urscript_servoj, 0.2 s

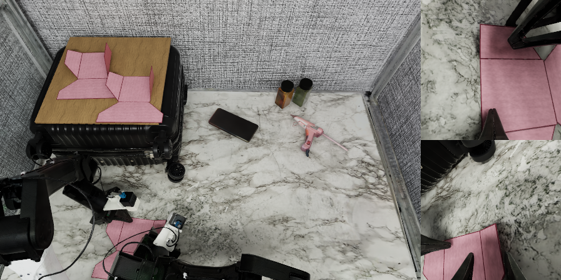R joints 77 128 86 -21 44 96, 218 150 29, 74 16 -65, -26 -83 -50, 34. L joints 8 115 65 -62 36 111, 263 245 15, -23 -62 -75, -97 16 17, 0. Camera 2 -10 862, 53 2 -85, 2 -100 -1
servoj([1.3428, 2.2324, 1.4926, -0.3659, 0.7610, 1.6721]) # right
rq_move(161) # right
servoj([0.1401, 2.0081, 1.1272, -1.0887, 0.6255, 1.9434]) # left
rq_move(255) # left

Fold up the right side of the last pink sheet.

servoj([1.3379, 2.2621, 1.5975, -0.4191, 0.7574, 1.6650]) # right
rq_move(162) # right
servoj([0.1453, 2.0341, 1.1157, -1.0631, 0.6193, 1.9535]) # left
